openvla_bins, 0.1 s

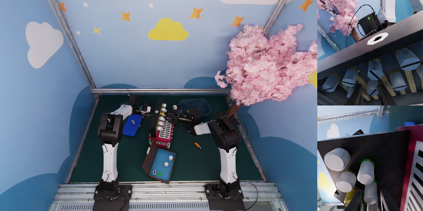R 43 66 915, -98 -17 11, -5 73 68, 30. L -12 51 922, 99 13 -2, -13 96 -24, 28. Camera 903, 1 -65 -76

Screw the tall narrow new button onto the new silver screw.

128 128 128 128 127 128 82 128 128 128 128 128 128 76
